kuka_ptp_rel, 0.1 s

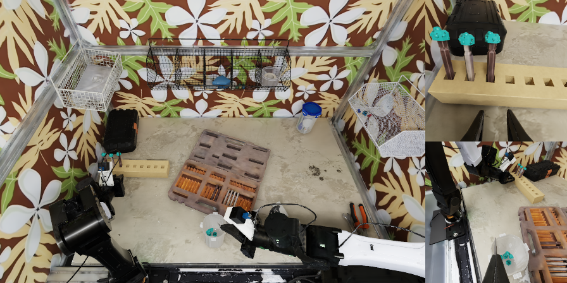R joints 76 57 41 -8 7 3, 101 28 228, 32 85 -41, 93 -36 -1, 2. L joints 35 97 27 42 31 13, 362 447 56, 90 -1 -43, 2 -100 7, 25. Camera -116 60 885, 63 0 -78, 0 -100 0

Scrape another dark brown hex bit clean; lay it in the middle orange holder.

R: GRIP(0.0)
L: PTP_REL {A1 -0.01, A2 0.16, A3 -0.10, A4 0.48, A5 0.00, A6 -0.07}
L: GRIP(25.7)
